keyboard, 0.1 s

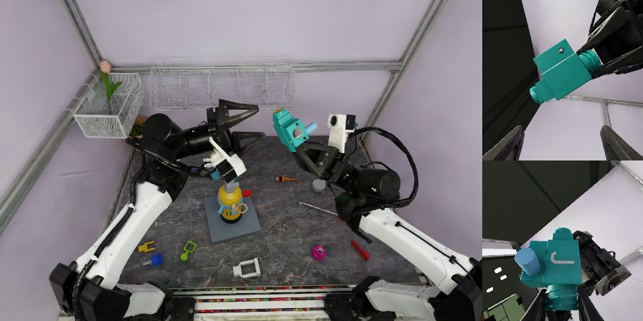R 114 357 330, -82 -56 9, -30 56 77, 33. L 31 336 374, 96 -26 13, 25 96 9, 75. Camera 878, 0 77 63, 100 0 0

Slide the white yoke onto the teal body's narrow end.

R> x33 L> f23 s3 k8 q1 j2
